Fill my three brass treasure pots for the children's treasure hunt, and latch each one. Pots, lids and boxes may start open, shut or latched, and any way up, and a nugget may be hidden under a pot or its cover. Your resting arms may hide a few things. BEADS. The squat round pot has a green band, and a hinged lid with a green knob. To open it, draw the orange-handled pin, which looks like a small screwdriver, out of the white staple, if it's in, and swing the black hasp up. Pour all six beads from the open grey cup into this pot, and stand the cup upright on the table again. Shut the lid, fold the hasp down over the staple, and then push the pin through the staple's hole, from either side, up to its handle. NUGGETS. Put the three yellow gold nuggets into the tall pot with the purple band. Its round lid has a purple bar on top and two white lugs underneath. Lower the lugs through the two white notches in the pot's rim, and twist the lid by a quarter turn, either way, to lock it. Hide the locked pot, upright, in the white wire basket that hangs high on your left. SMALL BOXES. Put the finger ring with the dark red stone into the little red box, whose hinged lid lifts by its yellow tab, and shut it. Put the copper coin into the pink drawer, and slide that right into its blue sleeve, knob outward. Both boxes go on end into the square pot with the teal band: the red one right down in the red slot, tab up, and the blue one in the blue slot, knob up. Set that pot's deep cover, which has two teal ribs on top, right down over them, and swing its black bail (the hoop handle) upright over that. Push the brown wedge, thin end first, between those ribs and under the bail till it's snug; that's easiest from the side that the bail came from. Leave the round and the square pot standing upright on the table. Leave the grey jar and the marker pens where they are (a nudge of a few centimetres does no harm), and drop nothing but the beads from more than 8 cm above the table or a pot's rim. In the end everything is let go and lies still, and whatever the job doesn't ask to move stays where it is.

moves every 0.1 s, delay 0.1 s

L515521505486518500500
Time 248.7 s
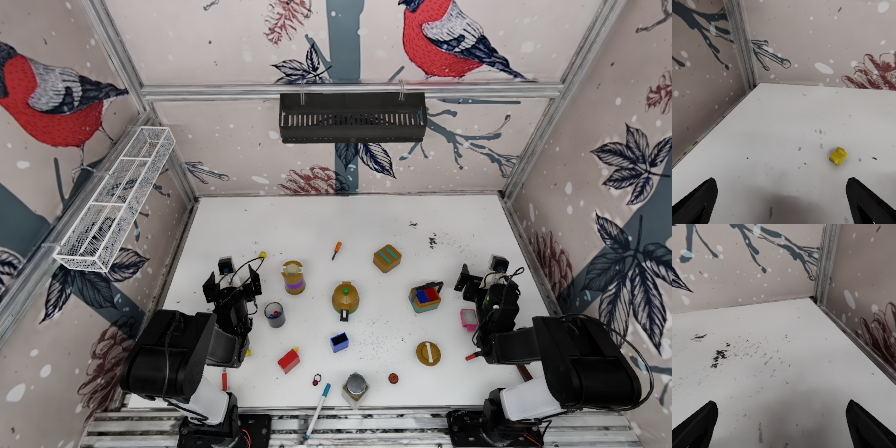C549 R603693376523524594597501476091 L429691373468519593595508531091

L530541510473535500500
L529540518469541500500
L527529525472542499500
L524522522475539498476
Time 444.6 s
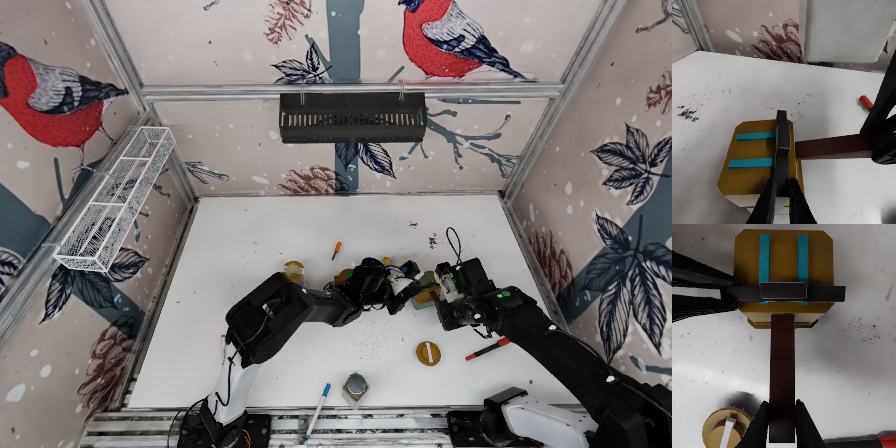C549 R571695344490592537596499530016 L557695362590534528530500405011

R498496505 L500502498
R497496505 L500501498
R498496505 L500501498
R498497504 L500502498
R498499502 L500502498
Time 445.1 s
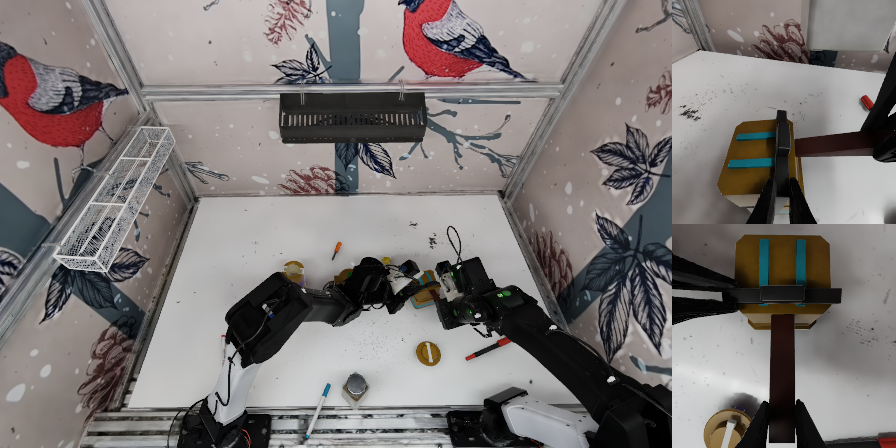C549 R571695345489592538596499530016 L556695363590534529530500405011

L501502497
R501504495 L501501497
R502505495 L501501497
R502504495 L501501497
R502504495 L501501497
R502504495 L501501497
R502504495 L501501497
R502507497497498499490 L501501497
R503509499497496498490 L501501497
R502509499497496498490 L501501497
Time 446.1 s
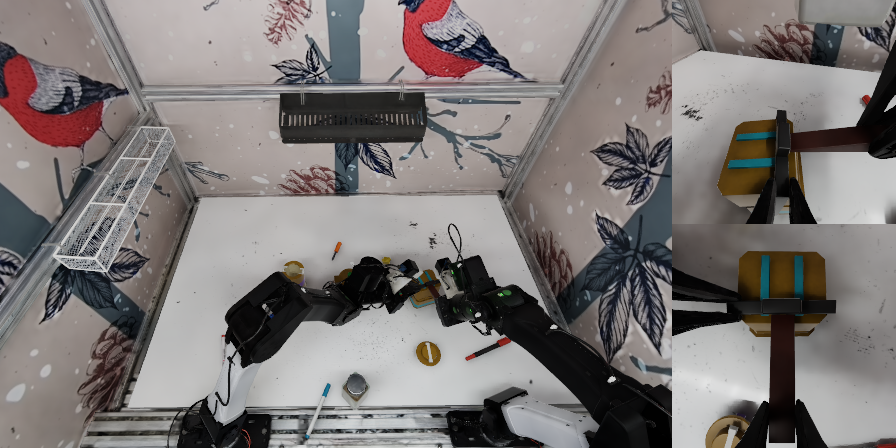C549 R570694347488591540595499530016 L556695363590534529530501405011

R502507498498497499490 L501501497
R501505497 L501501498
R501505497 L501501498
R501505497 L501501498
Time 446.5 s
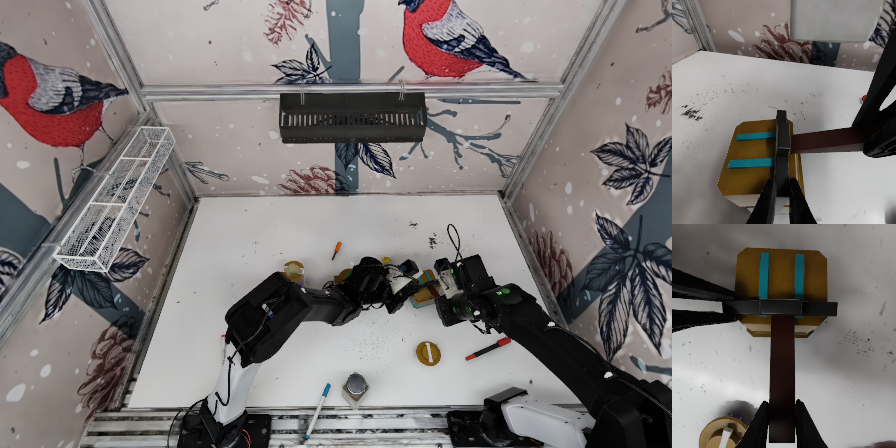C549 R571694347489591540595498532016 L556695363590534529530501405011

R501505496 L501501498
R501505497 L501501498
R501505497 L501501498
R501505497 L501501498
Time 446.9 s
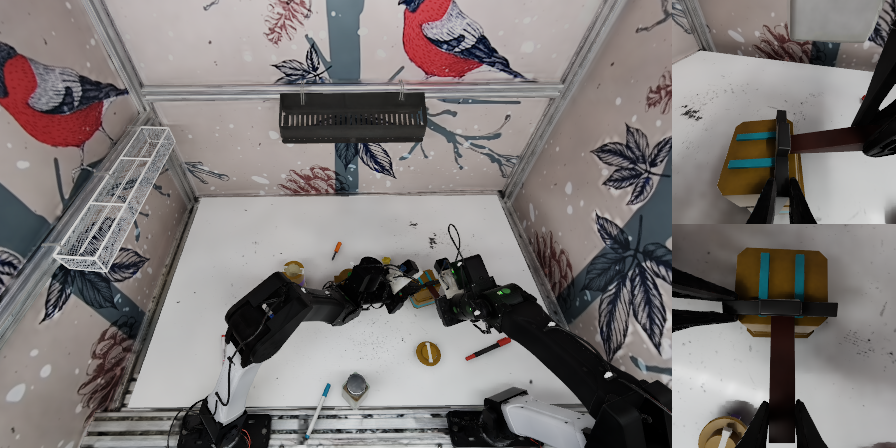C549 R571694347488591539595498533016 L556695363590534529530501405011

R501504496 L501501498
R501504496
R501504497
R501504497 L501501498
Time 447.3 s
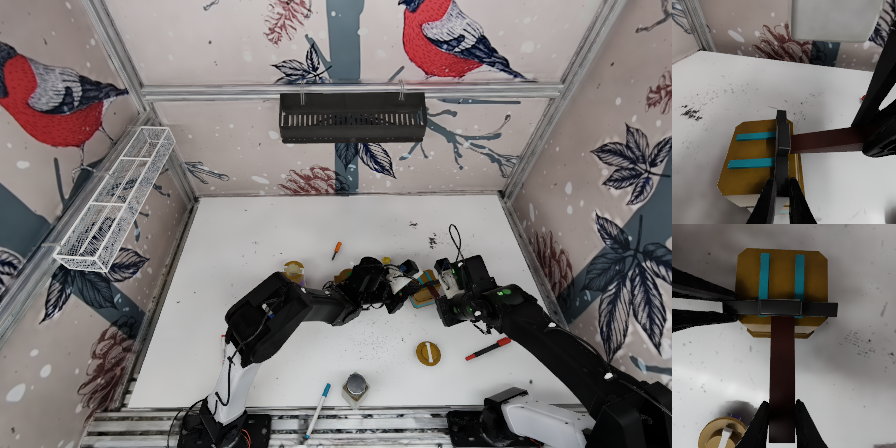C549 R571694347488591540595499533016 L556695363590534529530501405011

R501504497
R498503503 L500501500
R496503509498501499490 L499501502
R494502515497501499490 L499501502
R492499521 L499501502
R491499524
R491498526500502499490 L503501497
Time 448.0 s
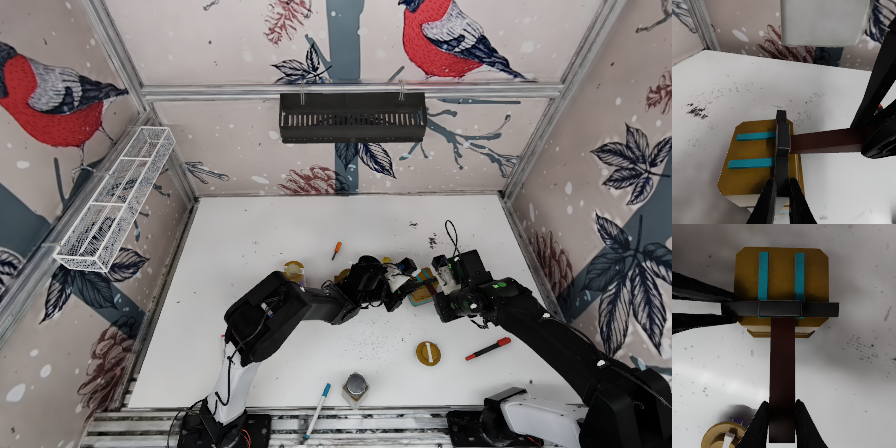C549 R569695350488592537594499533016 L555695365589534530532501405010

R491497527 L505501494500503499491
R491497530503502500490 L506501492500504499491
R491497532505503501490 L507501491500505499491
R490496534507503501490 L507501489500505499491
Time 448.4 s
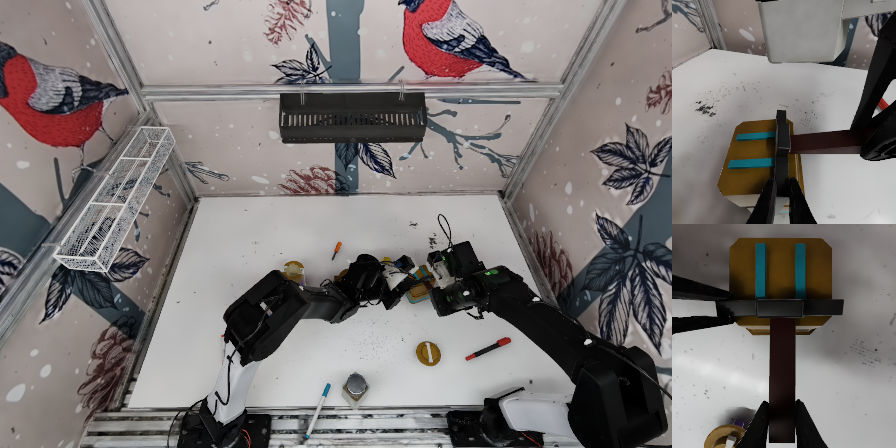C549 R568695352489594531594500534016 L553695367588534532534501406010

R490496532508503502490 L508501488500506499491
R491495531509503502490 L509501486499506499491
R492495530509503502490 L511501482499507499491
R492495529509503502490 L512500478499507499491
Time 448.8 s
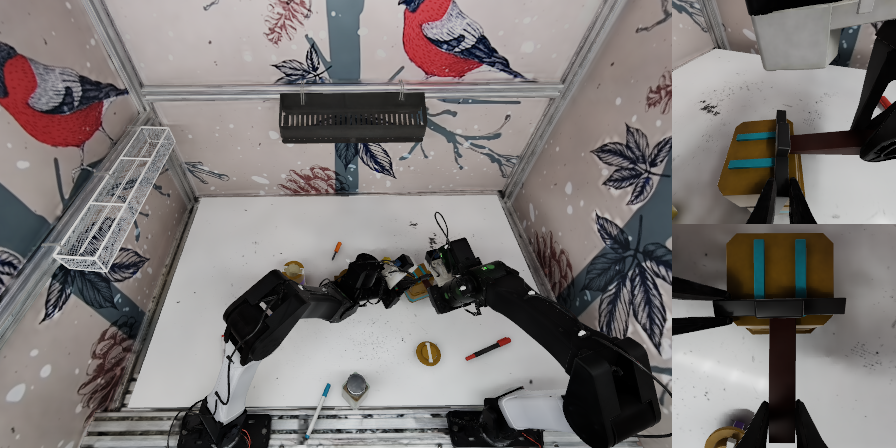C549 R568695353490595529594500534016 L553695367588534534535501406010

R492495529510503502490 L512501479499507499491
R492495529510503502490 L511501479499507499491
R492495529510503502490 L512501479499507499491
R492495529510503502490 L511500479499507499491
R492495529510503502490 L511500479499507499491
R492495529510504502490 L511501479499507500491
R492495529510504502490 L512501479499507499491
R492495529510504502490 L512501479499507499491
R492495529510504502490 L511501479499507499491
R492495529510504502490 L511501479499507499491
R492495529510504502490 L512501479499507500491
R492495529510504502490 L512501479499507500491
R492495529510504502490 L512501479499507499491
R500500500500500500490 L500500500500500500491
hold
R500502500
R500503500 L501500498
R503501494502502499490 L503500496500502500491
R506499487504503500490 L504500493
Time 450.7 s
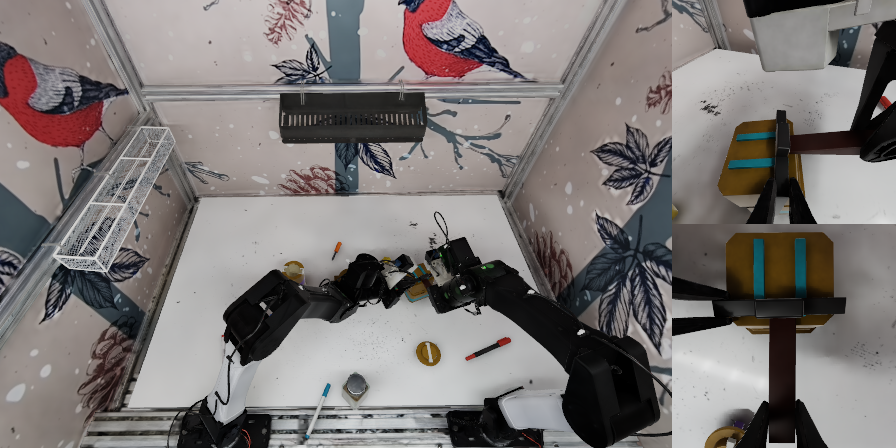C549 R568695353490595529594500534016 L553695367588534534536501407010

R509497480506504500490 L506500491499504500491
R510494476506504500490 L506500490499503500491
R507493483504502500490 L504501494498502500491
R503492492503501499490 L501501499498500500491
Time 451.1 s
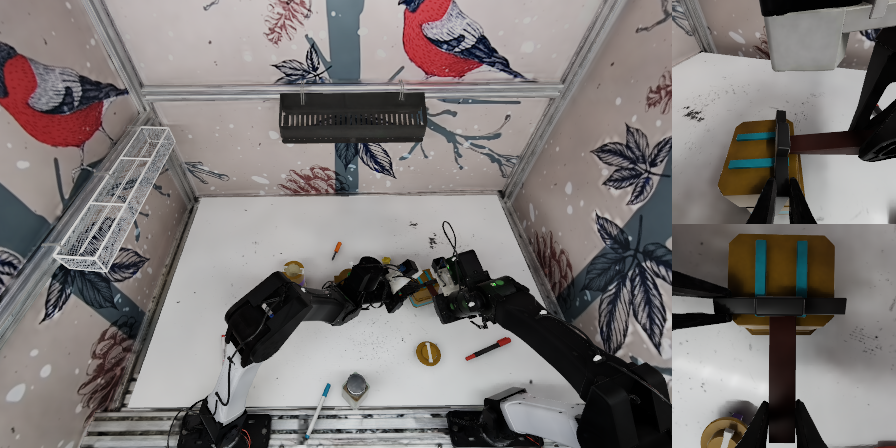C549 R571696347490594534595499531016 L556694362590533528529502404010

R499492500 L498501504
R499492502 L499501504499498500491
R498492502 L499501504
R498492502 L499501504
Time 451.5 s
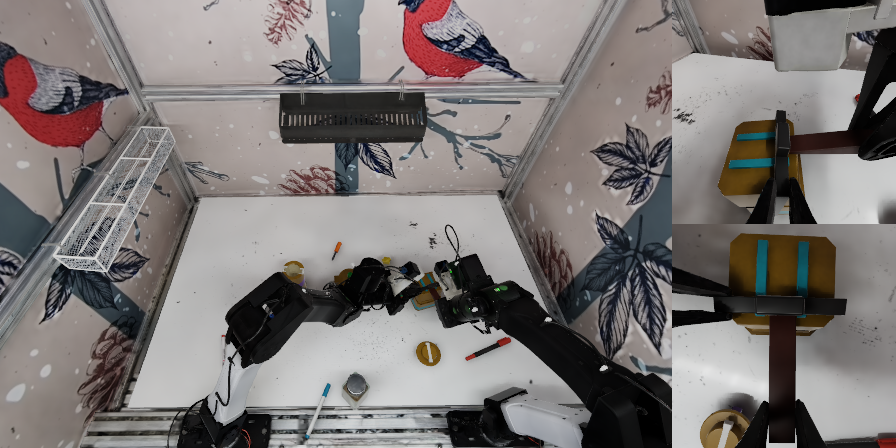C549 R571696345490594534595499530016 L557694361591533526527501404010

R499492502 L499501504
R499493503 L499501505
R498493504503499500490 L498501506500497500491
R498493505503499500490 L498501507500497500491
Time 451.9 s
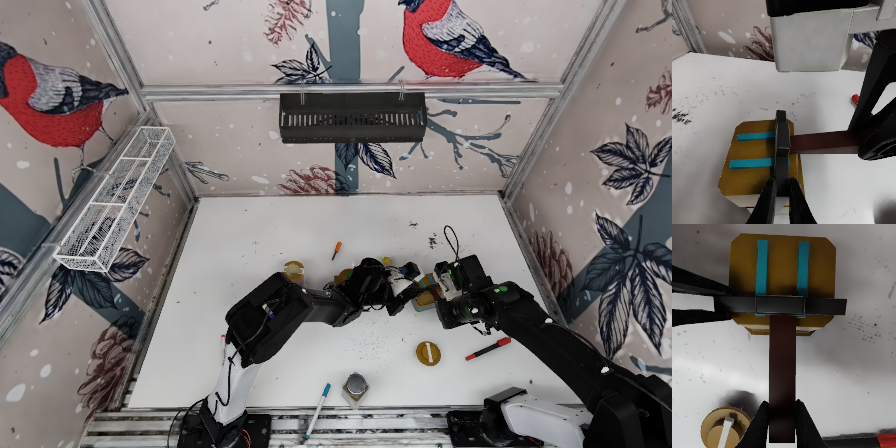C549 R571696345491594533595499530016 L557694360591533525526500403010

R498493505503499501490 L498501507500497501491
R498493506503499501490 L498501507501497501491
R498493506503500502490 L498501507502497501491
R498494506503501502490 L498500506502498501491
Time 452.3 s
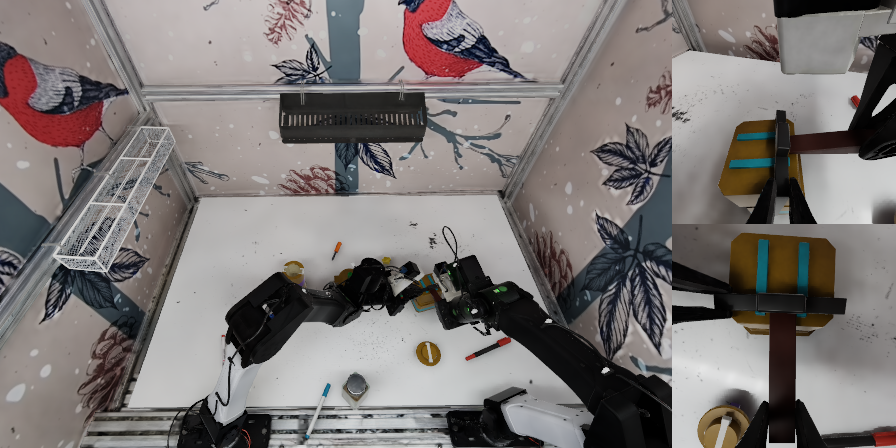C549 R572696344492594533595497531016 L557694360591533524527498404010

R498494506503501502490 L498500506502498501491
R498495506503501502490 L499501506502498501491
R498495506503501502490 L499500506502498501491
R498498505 L499500504
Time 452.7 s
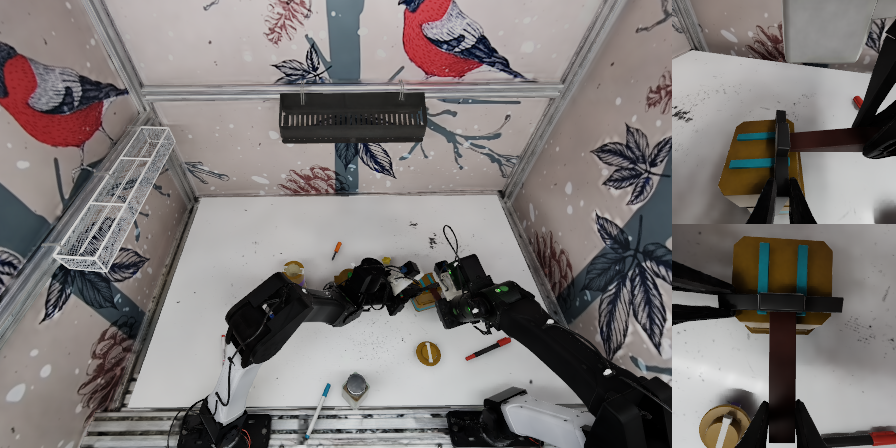C549 R571694345492593535595497531016 L557694361591533526528499404010

R499501503 L499500502
R499502503
R499502502
R498502502
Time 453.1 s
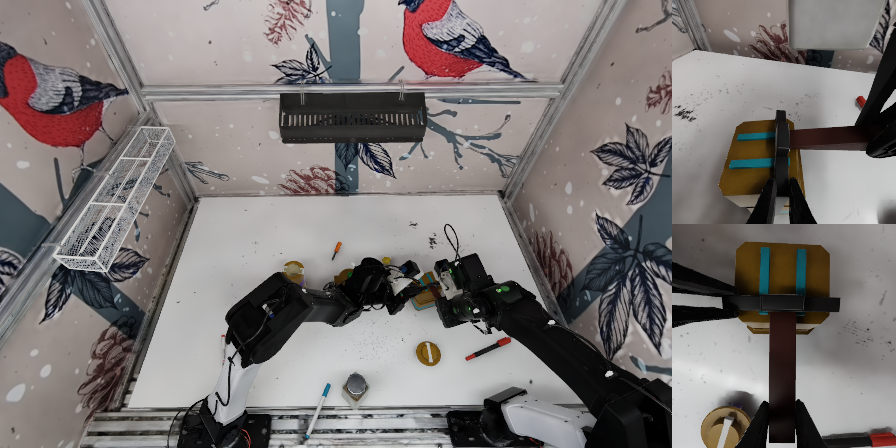C549 R571694345491593536595497531016 L557694362590534527529499404010

R499502501
R499502501
R499502500
R499503499
